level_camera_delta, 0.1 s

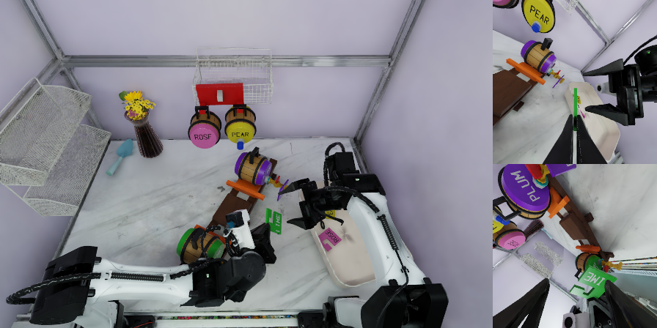R 114 652 385, -72 66 21, 27 54 -80, 74. L 50 652 321, 43 22 88, 77 -60 -22, 5. Camera 884, 0 77 64, 100 0 0

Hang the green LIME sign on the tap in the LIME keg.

R499504492520486499501 L492487470494506514495
